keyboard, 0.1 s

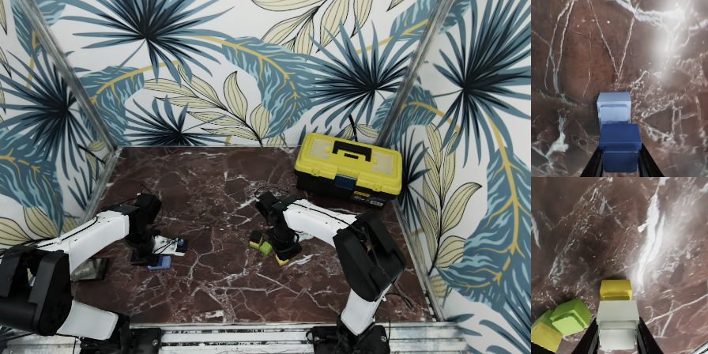R 60 828 358, 1 100 -3, 47 -3 -88, 30. L -332 829 339, -1 100 -2, 8 -2 -100, 31. Camera 881, 1 78 62, 100 -1 0

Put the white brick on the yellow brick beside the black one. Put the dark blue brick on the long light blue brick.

R> f1 x30 L> f1 x31
